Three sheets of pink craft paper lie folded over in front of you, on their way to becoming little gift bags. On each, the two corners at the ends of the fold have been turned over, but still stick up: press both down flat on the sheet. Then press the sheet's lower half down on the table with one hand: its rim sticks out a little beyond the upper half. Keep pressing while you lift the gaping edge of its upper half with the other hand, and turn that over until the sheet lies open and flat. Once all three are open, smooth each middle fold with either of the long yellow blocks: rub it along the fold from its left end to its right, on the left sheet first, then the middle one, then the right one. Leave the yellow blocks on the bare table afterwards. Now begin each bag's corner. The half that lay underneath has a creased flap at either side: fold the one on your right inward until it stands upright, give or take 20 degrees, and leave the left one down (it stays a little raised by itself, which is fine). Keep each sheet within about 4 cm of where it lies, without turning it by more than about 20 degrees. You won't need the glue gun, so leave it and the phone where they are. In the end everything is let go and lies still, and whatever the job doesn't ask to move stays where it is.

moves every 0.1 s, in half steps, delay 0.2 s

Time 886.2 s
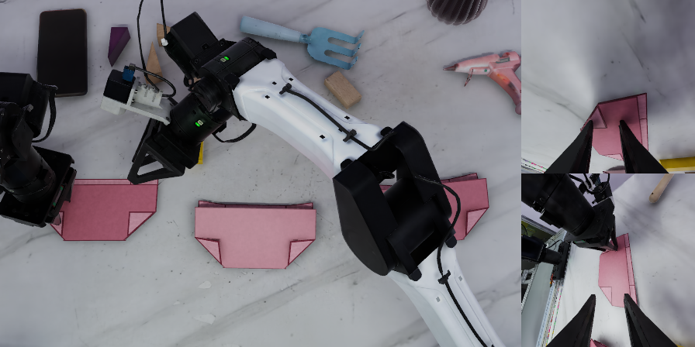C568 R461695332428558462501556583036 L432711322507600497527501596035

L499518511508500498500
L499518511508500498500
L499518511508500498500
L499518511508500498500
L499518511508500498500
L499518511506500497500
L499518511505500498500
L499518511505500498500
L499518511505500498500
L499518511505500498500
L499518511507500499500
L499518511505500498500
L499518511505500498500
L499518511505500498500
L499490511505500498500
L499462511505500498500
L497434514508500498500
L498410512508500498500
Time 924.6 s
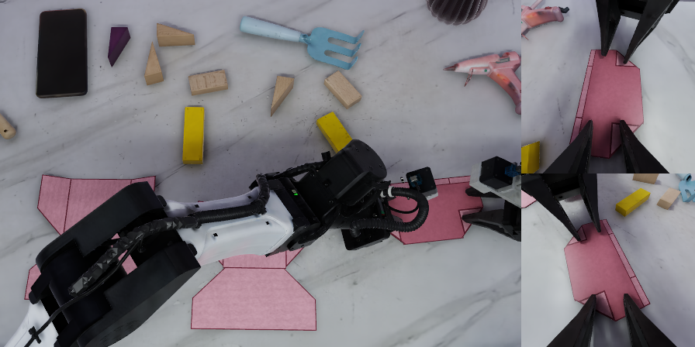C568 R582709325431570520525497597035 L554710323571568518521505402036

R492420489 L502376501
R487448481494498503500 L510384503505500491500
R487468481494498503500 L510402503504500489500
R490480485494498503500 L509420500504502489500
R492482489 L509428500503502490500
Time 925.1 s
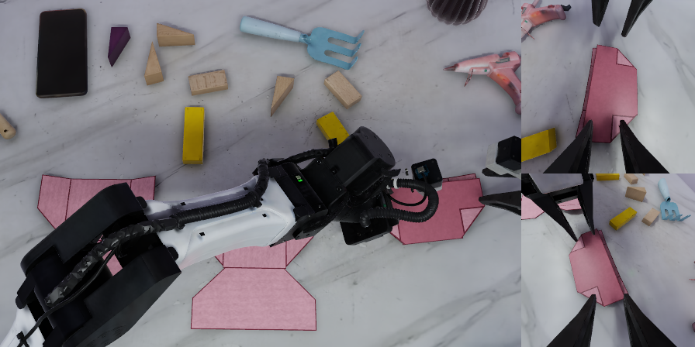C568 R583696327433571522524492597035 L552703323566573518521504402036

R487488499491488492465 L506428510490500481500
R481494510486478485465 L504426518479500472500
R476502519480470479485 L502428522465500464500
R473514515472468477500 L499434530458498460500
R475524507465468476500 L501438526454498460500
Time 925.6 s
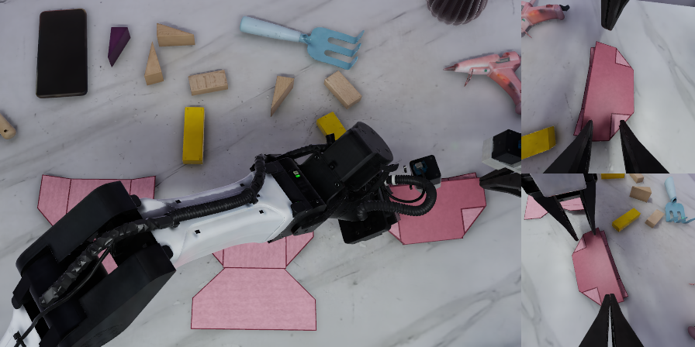C568 R581694329436575516517494598000 L551702323567573513521498402036

R478522502464468475500 L506444517452502459500
R488516493470478483500 L513452505465504469500
R490514490470480483500 L514464503466506471500
R490514485471482486500 L512476502465508476500
R488514493472480484500 L509484505464508478500
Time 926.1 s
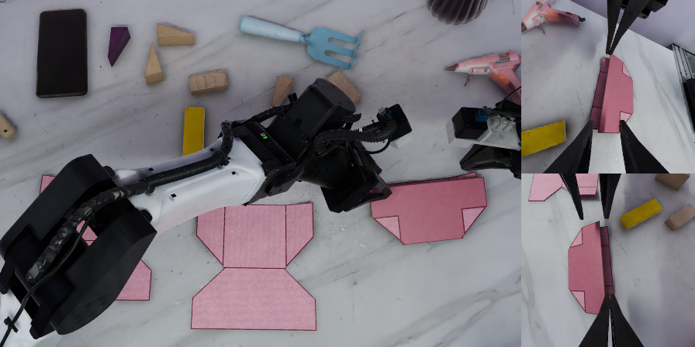C568 R577697335446584494496505600000 L548697329578562501524471407036

R486512488476484489500 L506488506470506483500
R491512483477486492500 L503486506472504484500
R494514483477486492500 L504484505472506484500
R493518487477484492500 L503486506470506483500
R489520487476480489500 L500490509469506485500
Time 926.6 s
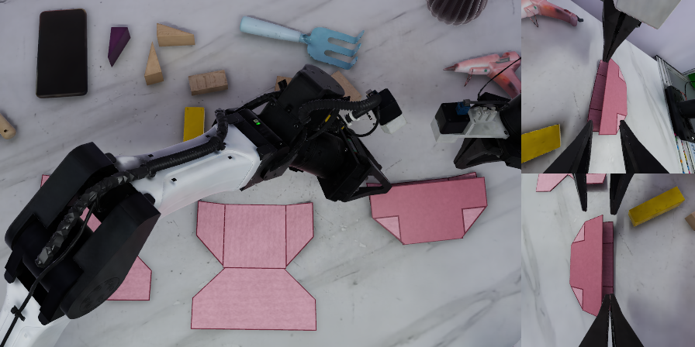C568 R576698337455587481487515598000 L548697330583555490520455413036

R491514483481484494500 L500490504477504487500
R495508481484490496500 L504488500484504488500
R497502480487494499500 L506484497490506490500
R498502483488496500500 L506486497493506492500
R497502485490496501500 L506488497495504493500
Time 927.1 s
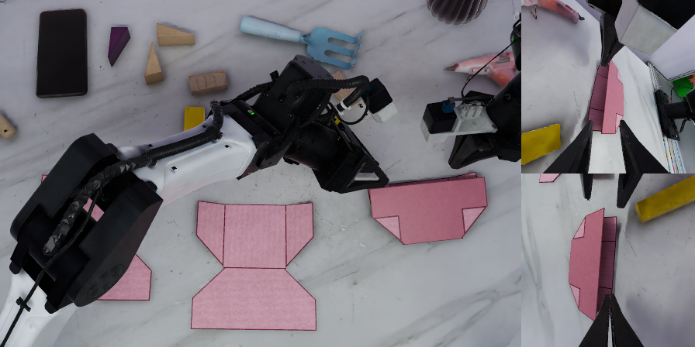C568 R575701337461588472481522596000 L547697332585550484518444419036

R495504484490496501500 L507488499495504493500
R496504486493498501500 L506490501496504495500
R496502491 L503494502
R496500495
R497500496 L496502500
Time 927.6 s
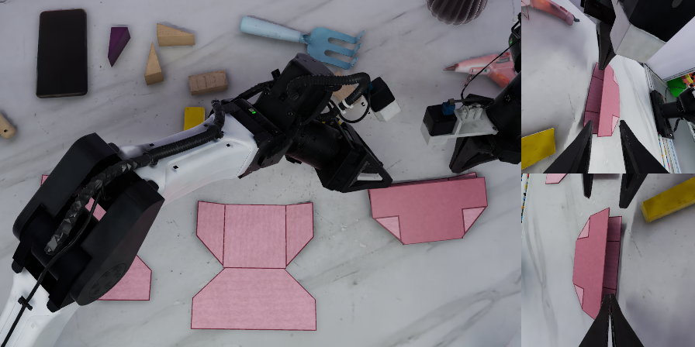C568 R575701336461587469480525595000 L548695331586547481515442420036

L496504500
L498504499
L498504499
L498504499
hold
hold
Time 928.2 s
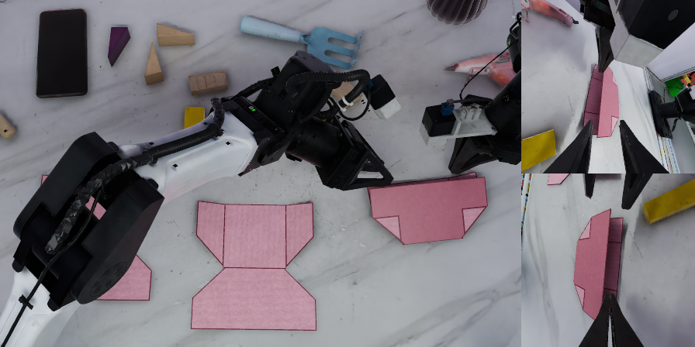C568 R575701336461587468479526594000 L548695331586546480514441421036

hold
hold
hold
hold
hold
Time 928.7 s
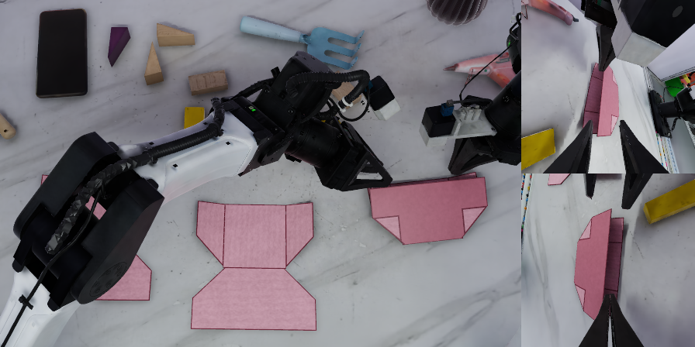C568 R575701335461586468479526594000 L548695331586547480514440421036

R497528498500498500500 L504518497
R494554494 L507536492501498498500
R495550497 L509554489
R498536508 L506566485502498497500
R500530516507500499500 L505552487
R502534513507500499500 L506528490
R503542511 L508506493
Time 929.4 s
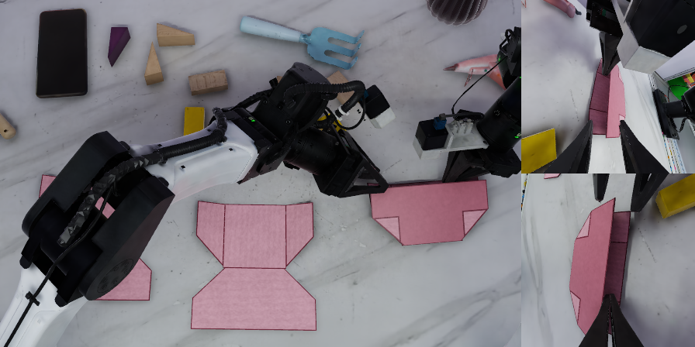C568 R574707333461585465479528594000 L548702331586546480514440421036

R507546513 L509496496
R507534516 L506500494
R507524516 L504502493
R507524516 L502502492
R507524516 L500500496
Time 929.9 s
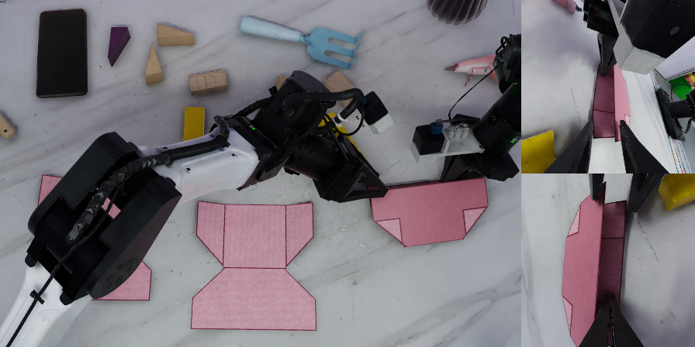C568 R574711333461586466479528594000 L548704331587545481514441421036

R507524516 L504494481502500501500
R507524516 L504490464503500502500
R506524515 L505472455508500502500
R504524514 L505452455512502502500
R504524514 L508428465521500500500
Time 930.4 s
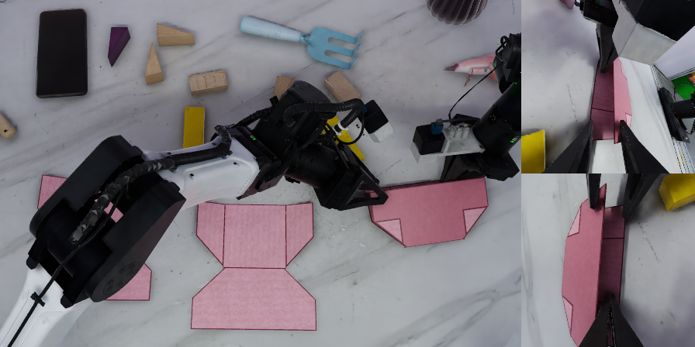C568 R574711333461585465478528593000 L549707327587547482515442420036

R506524515 L505416471525498500500
R506524515 L503416463530500501500
R506524515 L505422450530504503500
R506524515 L506442437531508510500
R506524515 L505460430531510515500
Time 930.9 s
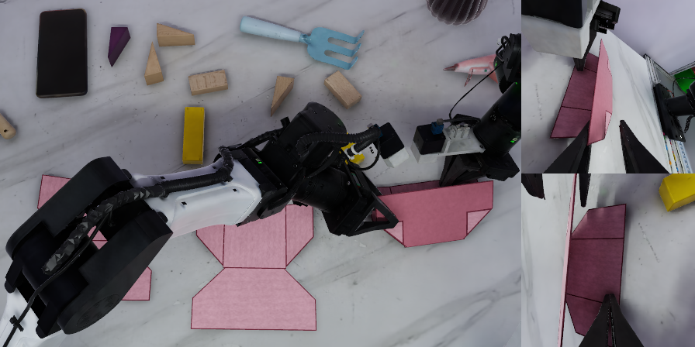C568 R574711333461585465478528593000 L550699317585551485515450415036

R506524515 L501482425532510520500
R506524515 L497498425533510523500
R506524515 L495516431526508524500
R506524515 L495528440519506524500
R506524515 L494540458512504523500
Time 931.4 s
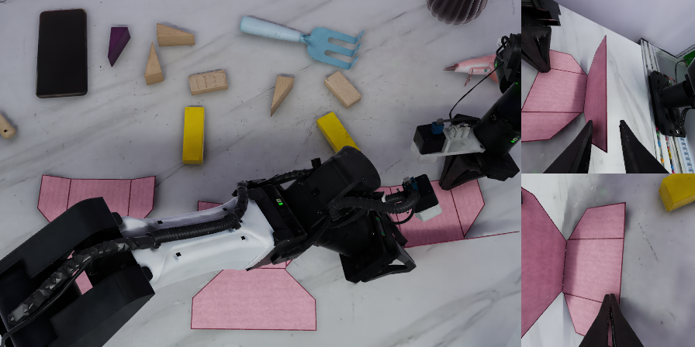C568 R574711333460585465478528593000 L554696301579561488512466407036

R506524515 L493548468507502520500
R506524515505500496500 L492562482504502518500
R506524515505500496500 L492580491502502517500
R507524516505500496500 L490570497501502514500
R507524516506500497500 L490544501501502510500
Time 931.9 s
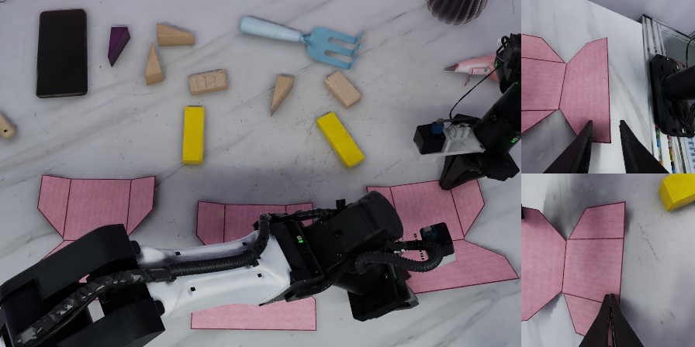C568 R574711333460585465478528593000 L555703291572569489512473404036

R506524515506500497500 L495516504
R507524516506500497500 L496510503
R506524515506500497500 L496510503
R506524515506500497500 L496510503
R507524516506500497500 L496484503
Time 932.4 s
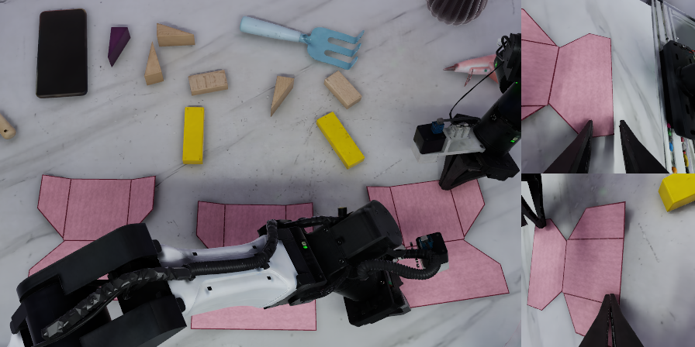C568 R574711333460585465478528593000 L554709291569572489513473405036

R506524515506500497500 L496460503
R495496504506500497500 L496434503
R484466496506500497500 L496412503
R486458497506500497500 L499412502
R486452497 L505420503504500493500
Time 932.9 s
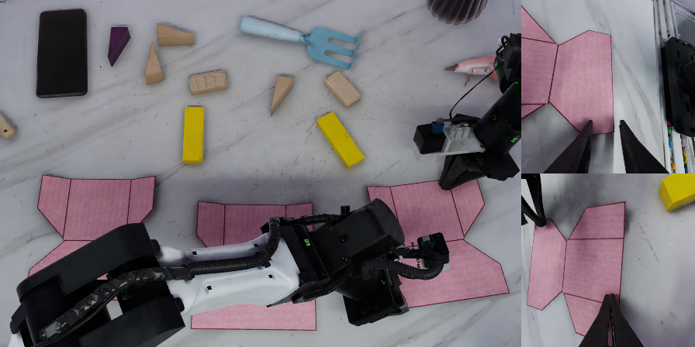C568 R574711333460585465478528593000 L553708291566574488513473404036

R491446500 L505436503504500493500
R496442500 L503452502503500495500
R498438499 L505452503502500492500
R497436498 L507450504503500490500
R498434499 L510450503503500490500
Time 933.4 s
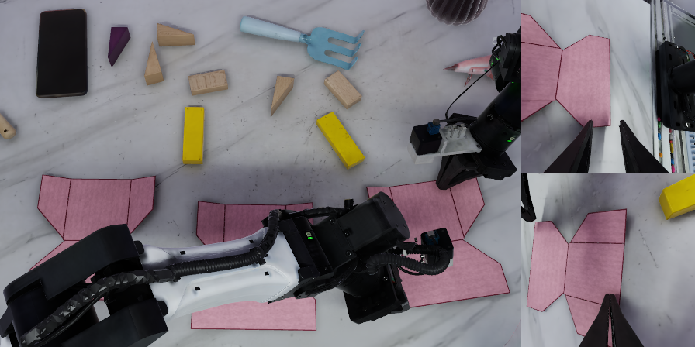C568 R572709333461585466477527593000 L552704291564575488514473405036

R497438498 L509460505502500492500
R497444496 L505478503
R497450496
R497452496 L497512498
R497454498 L497512498
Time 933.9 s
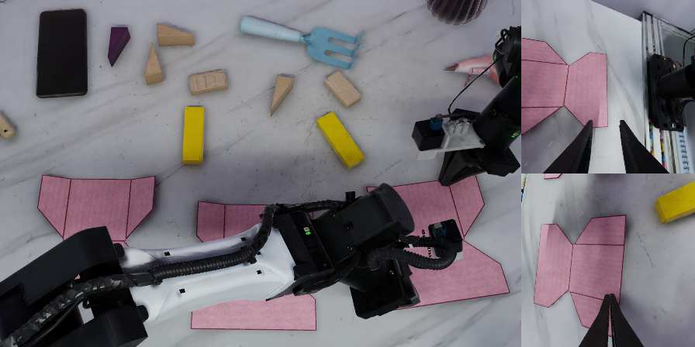C568 R572706333461586466477527593000 L554696292568572490512475404036

R497454498 L497510498
R498458499 L497510498
R497472498 L497510496
R497490496 L497510496
R497504496 L497510496
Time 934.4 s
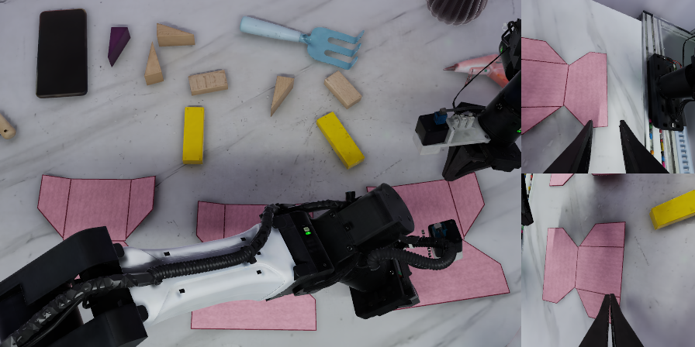C568 R572701333462587468478525594000 L554697292568573490512475404036

R498506499 L497510498
R500506500 L497510496
R500506500 L497510498
R500506500 L498510499
R500506500 L498508499
R500506500 L498508499
R500506500 L500506500
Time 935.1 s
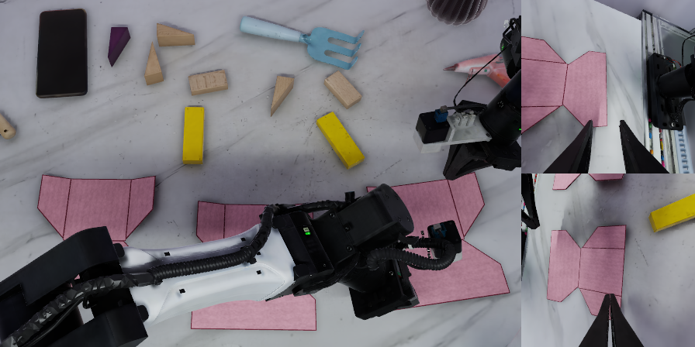C568 R572700333462587468479526594000 L554697291568573489512474404036

R500506500 L500506500
R500506500 L500504500
R500506500 L500504500
R500506500 L500504500
R500506500 L500504500
R500506500 L500504500
R500506500 L500504500
R500504500
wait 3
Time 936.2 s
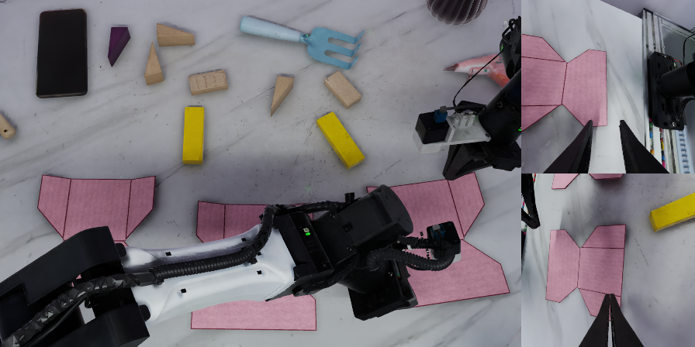C568 R572700333462587468479526594000 L553698291568573489512474404036

hold
R491486504504514497540 L475492511494494503464
R483472509507528492540 L450486520484488507464
R469464519512540491540 L426482525478484511484
R457452531521548491517 L414466534475482511500
R450454540526552494510 L415450533477480508500
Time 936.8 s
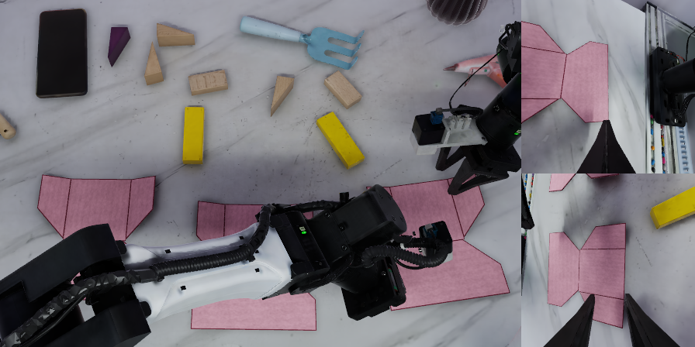C568 R571701332462587468485529595042 L549701292565575487516470406000

R448464544527556497500 L419446526478482506500
R447474548526558499500 L417456517476482510500
R447476553530558501500 L415466516475484511500
R446474559531560502500 L412472517474482513500
R445470561534560505500 L410474518474482513500
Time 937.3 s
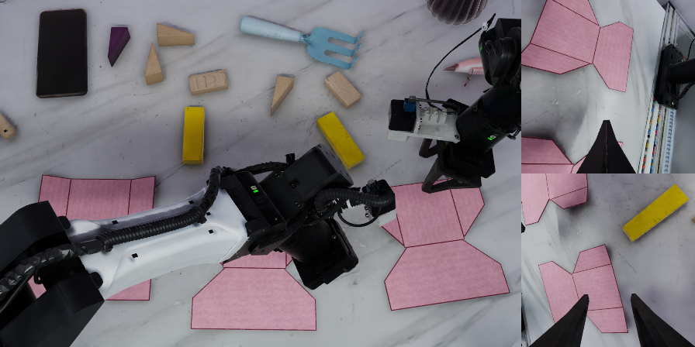C568 R562699334462592486514521597055 L533699300560578485531459414000

R445468565535560508500 L411472516474482513500
R448466567536560509500 L412470514474482513500
R450466568538560510500 L411470512476482514500
R451464571538560510500 L411470512476482514500
R453462572539558513500 L411470512478484515500
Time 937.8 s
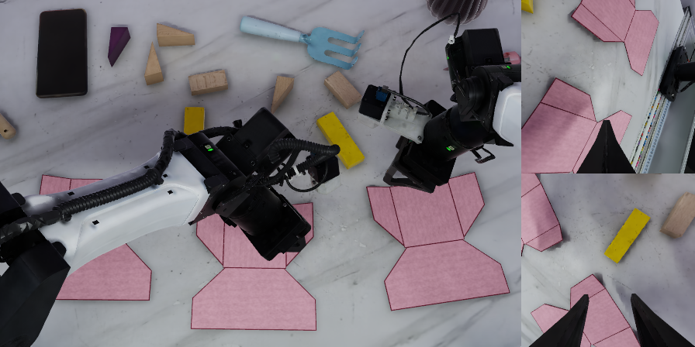C568 R552700337462592507545511589055 L517699307555581480547450427000

R455460576540558515500 L411468512478484515500
R458464575540558518500 L413466513480484514500
R458466575540558518500 L415462516480484514500
R464476572541558521500 L417462517483484513500
R471482571542558524500 L416464519482486515500
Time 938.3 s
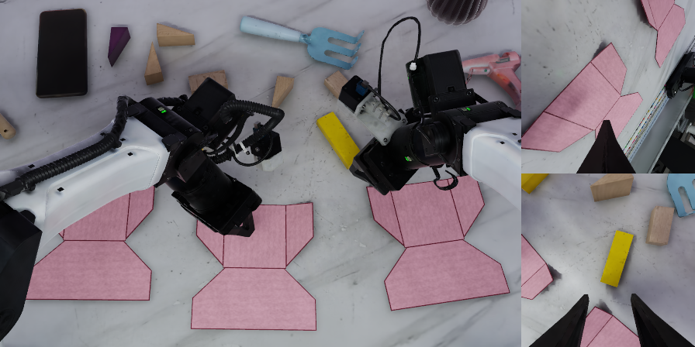C568 R543703341466590528569505572055 L499700312548584475563447444000

R484472565538544522500 L415470516481486517500
R491456564534530517500 L412476514482486520500
R492446562532518513500 L408486512480484523500
R492448551527510509500 L405494511476484526500
R494454543524506507500 L405494511475484527500
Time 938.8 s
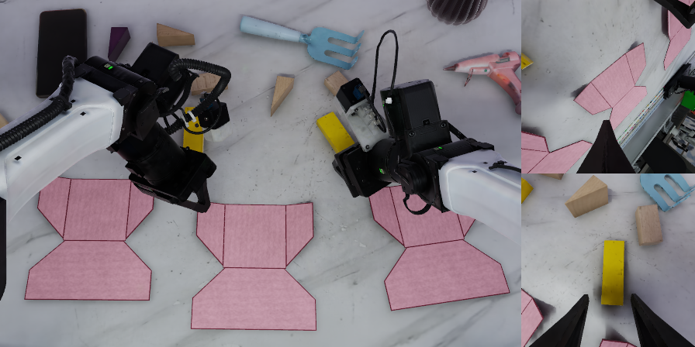C568 R539707344469585543585503553055 L484696319546585474574447458000

R493458537522504506500 L404492512477484528500
R493460533518502505500 L404490508478484527500
R495466525516502504500 L402488507478484527500
R495472518511500504500 L403490505477484528500
R497478514508500502500 L405490506475484527500
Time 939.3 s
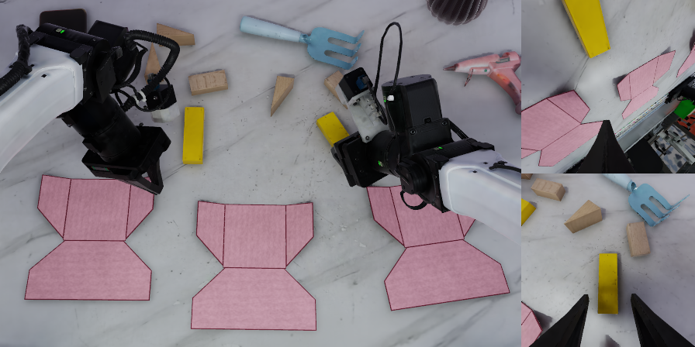C568 R539704348469581550586502551055 L468697326540587471585453476000

R499490506 L431490496481490521500
L437496490479492520500
L441498487479492520500
L442502493482490520500
L453498490484492516500
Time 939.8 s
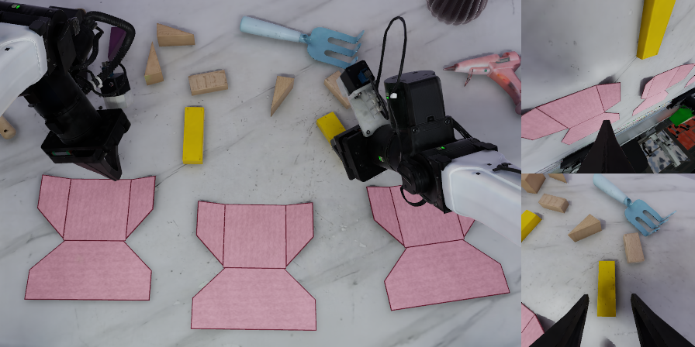C568 R538701350468578553586501551055 L454698331534589468591461488000

L459498486485492514500
L468500487485494514500
L473502487486494513500
L471502486486494513500
L473500487489494512500
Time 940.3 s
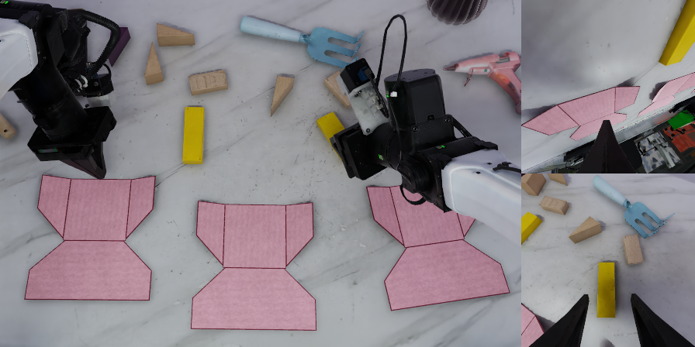C568 R538701350468578554586501551055 L448701332530589466594466494000

L474498490489494512500
L474500490489494512500
L475502491489494512500
L478496490490496510500
L483492490493498508500
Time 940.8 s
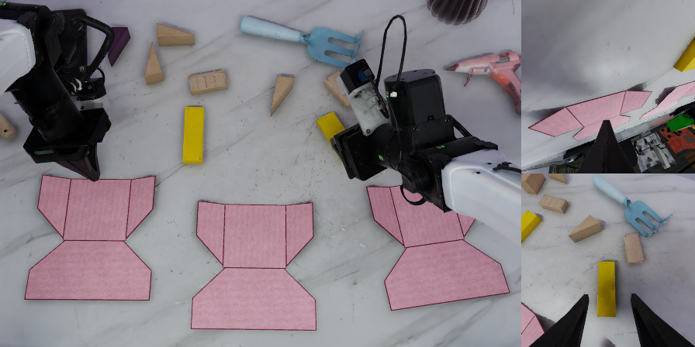C568 R538701350468578553586501551055 L445704332528589464595470499000

L487488490494498506500
L487486490494498506500
L487486490494500506500
L487486490494500506500
L490486490494500506500
L492490489494500503500
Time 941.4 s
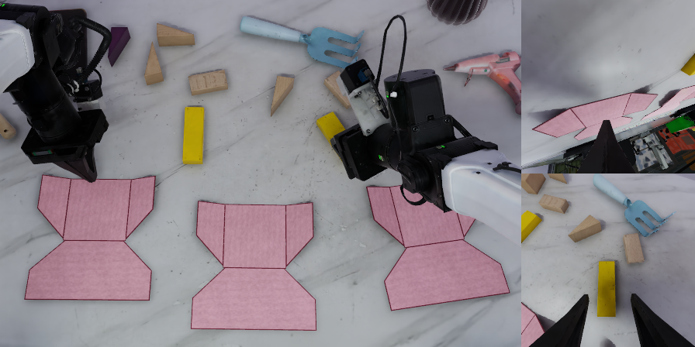C568 R538701350468578553586501551055 L444705332527589463596471500000

L497492489
L498494492
L499496497
hold
hold
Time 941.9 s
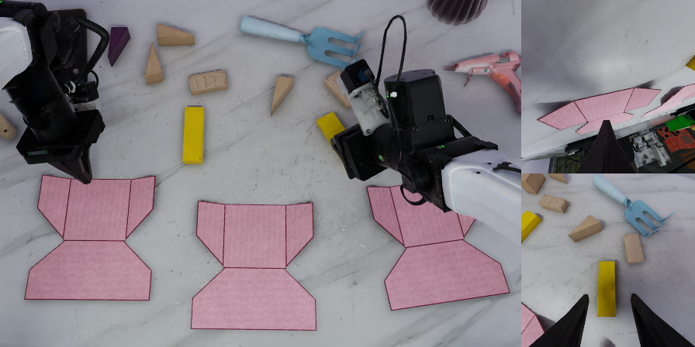C568 R538701350468578553586501551055 L443703331525589461596473501000

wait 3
R496514503
R491526504
R490536506
R488542505
R488542500
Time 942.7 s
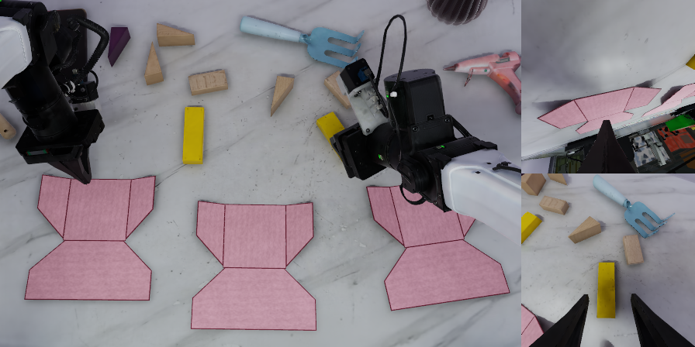C568 R538701351468578554586501550055 L443703331525589461596473501000

R489538499
R490532497
R494534494
R495538493
R495542493
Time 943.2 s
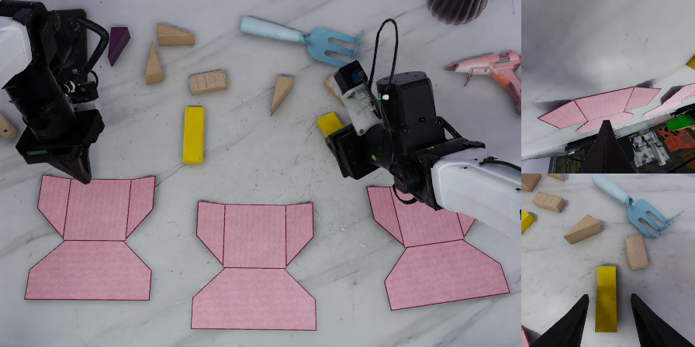C568 R537705352468577555586500551055 L443703331525589461596473501000

R495540488494502499500
R496534486494502499500
R496528486
R499528486496502500500
R499528486495502502500
